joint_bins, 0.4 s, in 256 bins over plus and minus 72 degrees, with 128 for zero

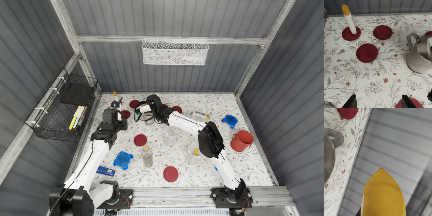R joints 47 136 117 -7 29 -92, 512 117 186, 89 24 -39, 30 34 89, 25. L joints -5 65 49 -21 -4 -3, 352 283 208, 81 -1 -59, -2 -100 0, 51. Camera -125 66 893, 63 -2 -78, -1 -100 1

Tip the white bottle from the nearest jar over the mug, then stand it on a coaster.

115 129 125 128 102 201 36 128 128 128 128 128 128 136
